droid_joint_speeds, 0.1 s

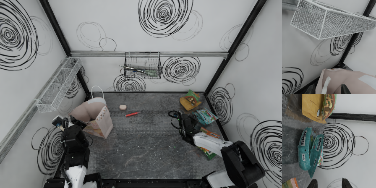R joints 21 88 39 14 56 -60, 379 -304 152, 73 -61 -32, 25 -20 95, 31. L joints 10 40 34 0 -30 -21, 265 443 312, 75 65 -10, 65 -70 31, 34. Camera -75 64 892, 67 0 -74, 0 -100 1

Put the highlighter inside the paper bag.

[0.00, 0.00, 0.00, 0.00, 0.00, 0.00, 0.67, -0.53, -0.43, 0.09, -0.50, -0.57, -0.02, 0.63]
